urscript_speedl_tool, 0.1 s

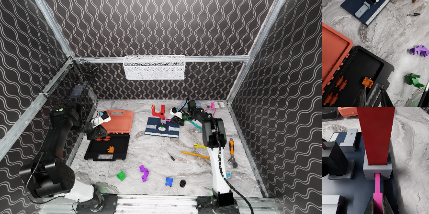R 60 834 594, -86 50 11, 13 1 99, 11. L -321 646 385, 53 82 20, 50 -11 -86, 22. Camera 870, -2 75 66, 100 3 0

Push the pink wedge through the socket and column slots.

speedl(in_tool([0.014, -0.003, 0.025, 0.00, 0.00, 0.00]), a=5) # right
rq_move(255) # right
speedl(in_tool([0.000, 0.000, 0.000, 0.00, 0.00, 0.00]), a=5) # left
rq_move(194) # left
